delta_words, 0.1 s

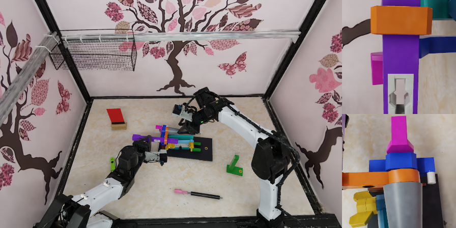R 43 719 513, -69 72 6, 13 4 99, 44. L -103 737 460, 33 24 91, -6 97 -24, 18. Camera 894, 0 77 64, 100 0 0

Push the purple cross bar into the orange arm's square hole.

R right 0 close 1 L right 17 up 9 away 4 tipaway 1 ccw 1 close 18
